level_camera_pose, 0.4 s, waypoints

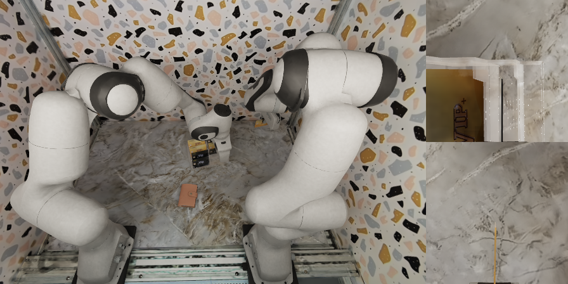R 273 694 737, 0 100 7, -27 -7 96, 1. L 38 783 618, -3 99 11, 28 12 -95, 1. Camera 868, 2 76 65, 100 -2 0
R568674434500600507473493596001 L510696404497599511528512405001

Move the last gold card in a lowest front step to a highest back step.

R568674434500600507473493596000 L512699404498600509529509405000
